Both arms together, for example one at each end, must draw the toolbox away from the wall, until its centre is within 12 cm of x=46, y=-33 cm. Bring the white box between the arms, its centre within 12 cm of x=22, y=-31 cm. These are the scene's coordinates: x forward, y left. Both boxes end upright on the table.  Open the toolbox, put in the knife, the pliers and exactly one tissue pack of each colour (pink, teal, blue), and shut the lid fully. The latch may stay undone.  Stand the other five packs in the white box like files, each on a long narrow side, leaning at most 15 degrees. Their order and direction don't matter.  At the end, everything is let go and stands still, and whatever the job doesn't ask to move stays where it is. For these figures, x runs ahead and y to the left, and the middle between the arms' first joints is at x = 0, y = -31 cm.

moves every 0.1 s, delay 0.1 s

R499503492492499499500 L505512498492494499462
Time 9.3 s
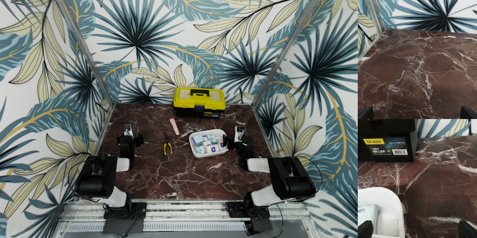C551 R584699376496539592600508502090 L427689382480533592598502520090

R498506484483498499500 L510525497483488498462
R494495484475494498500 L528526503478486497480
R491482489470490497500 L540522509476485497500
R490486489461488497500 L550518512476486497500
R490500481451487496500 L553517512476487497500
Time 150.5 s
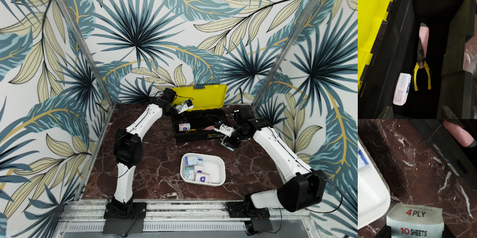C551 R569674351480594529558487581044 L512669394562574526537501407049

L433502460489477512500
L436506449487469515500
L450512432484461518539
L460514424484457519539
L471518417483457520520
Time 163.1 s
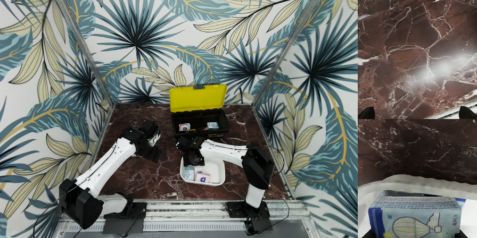C551 R522704333505598517600494504063 L467678341508598520591501460088

R513440522509464499490
R524450531510454495490
R533457537511450493490
R534458538512447492490
R531456538513445494490
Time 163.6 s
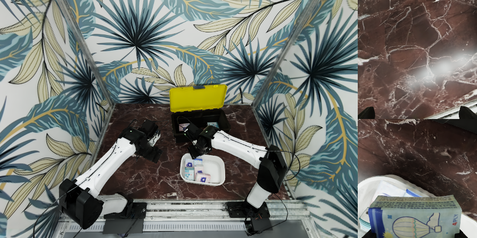C551 R531688342499597524590491543063 L467678341508598520591501460088

R528456538513444495490
R526457538513443495490
R525461543513443495490
R524464547513444496490
R522472552512451497490
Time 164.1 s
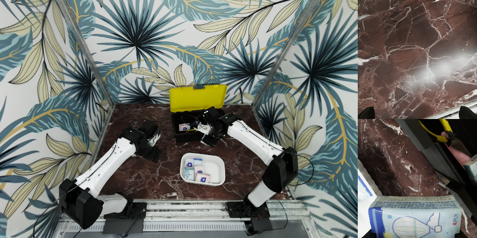C551 R550676362489594532543476587063 L467678341508598520591501460088

R519483555510458497490
R516496553506463497490
R515500551504466497490
R515497554505470498490
R515494557507472499490
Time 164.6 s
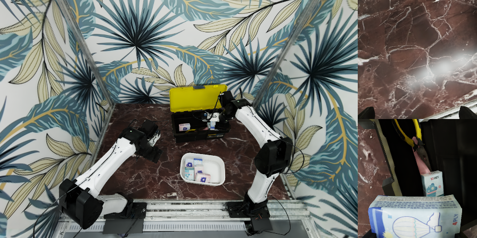C551 R562675385482593532508469595063 L467678341508598520591501460088

R511500553507480500490
R508509547505488500490
R498522526499493500490
R492528512494497500490
R487531498491498500490
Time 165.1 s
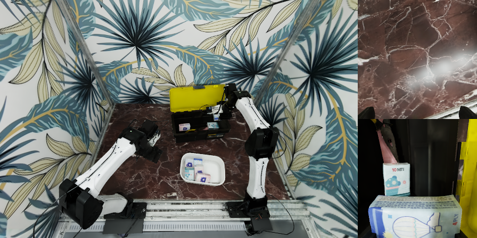C551 R570681405480593532492466594063 L467678341508598520591501460088

R485530494489498500490
R484530492489498500490
R484531493489498499490
R487525496492499500490
R489517500495499500490
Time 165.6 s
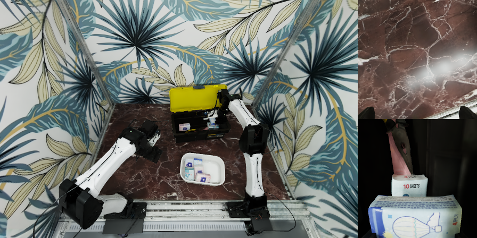C551 R566695404481596519489479597062 L467678341508598520591501460088

R492506501
R493498501
R494495500
R494495500
R494495500
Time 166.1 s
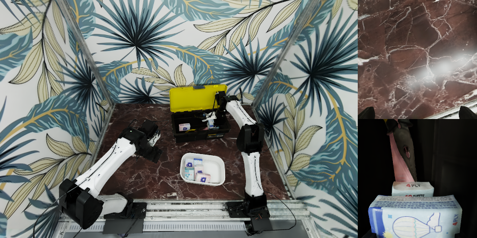C551 R565699405482597516488482598062 L467678341508598520591501460088

R495497499
R496500498
R498501498
hold
hold
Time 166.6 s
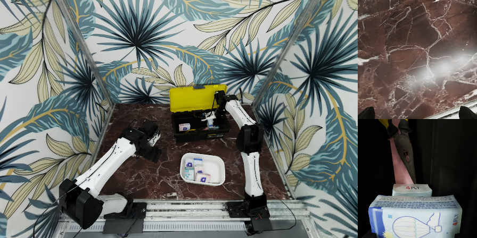C551 R564698404482597516488482598062 L467678341508598520591501460088

hold
hold
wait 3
R500500500500500501515
R500500500500500501515
R500500500500500501511
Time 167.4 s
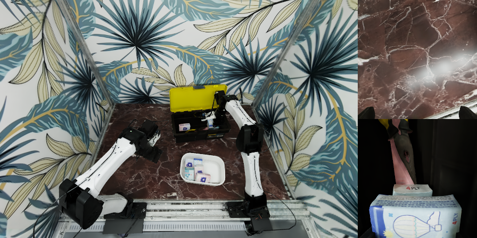C551 R564698404481597515488482598071 L467678341508598520591501460088

hold
hold
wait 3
R501489502504500500500
R502477503506499501500
R504466502508499502500
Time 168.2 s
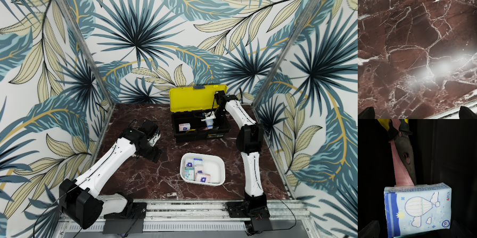C551 R564698404481597515488482598076 L467678341508598520591501460088

R505455502511499502500
R506445502513499503500
R507441503514499503500
R508443509516500503500
R508445514518501502500
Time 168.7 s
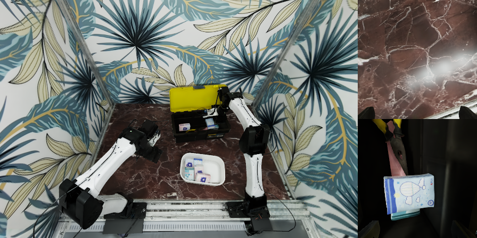C551 R565687405478595524489473596076 L467678341508598520591501460088

R504433512528504502464
R500418508538507501464
R496409490543509500481
R492401483548511500500
R482408485546510500500
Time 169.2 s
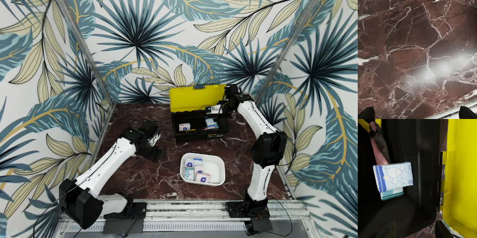C551 R566669401479584550494447585041 L467678341508598520591501460088

R478417493544510499500
R474434516537509500500
R473450530531508500500
R473457541527508500500
R472460545525508500500
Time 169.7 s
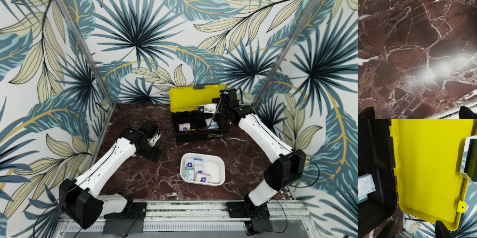C551 R553649399481557580494418557041 L467678341508598520591501460088

R471458545524507501500
R471455541524505501500
R478461530519504501500
R482468521515503502500
R492475512511503502500
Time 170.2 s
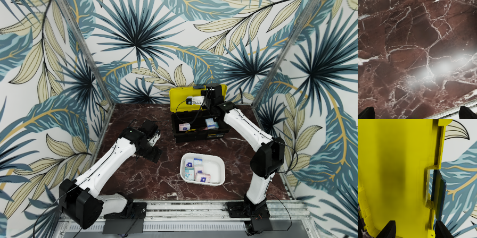C551 R539643413483542589494409541041 L467678341508598520591501460088

R497477508509503502500
R501478505508503501500
R501478505508503501500
R501479505508503501500
R501479505508503501500
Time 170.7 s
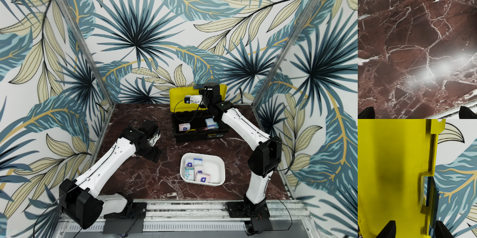C551 R538642414484540590494408539041 L467678341508598520591501460088

R501481504507502501500
R500487502504501501500
R500494501
R500498500
hold
